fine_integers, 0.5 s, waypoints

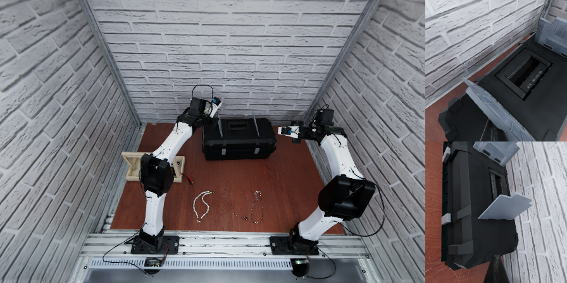R 443 -272 281, 57 65 -51, 71 -8 70, 0. L 538 40 263, 62 -56 -55, -68 -73 -2, 0. Camera -119 65 891, 63 -1 -78, 0 -100 1
44343,-27239,28147,16778,21037,15309,0,53766,4018,26282,23310,-9258,12649,0

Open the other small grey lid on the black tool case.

44347,-27224,28161,16800,21029,15292,0,53493,176,24593,23807,-9067,12008,0
